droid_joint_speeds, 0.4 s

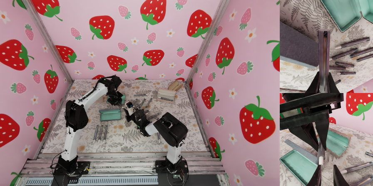R joints 41 104 35 58 1 -1, 356 -7 117, 76 62 -20, 63 -78 1, 22. L joints -30 129 124 -74 11 -73, 397 45 119, 5 -25 -97, 67 -71 22, 14. Camera -148 -78 893, 65 -3 -76, -2 -100 3

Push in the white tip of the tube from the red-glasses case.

[-0.34, -0.61, -0.27, -0.56, -0.38, -0.20, 0.77, -0.02, 0.00, -0.01, 0.01, 0.03, -0.01, 1.00]
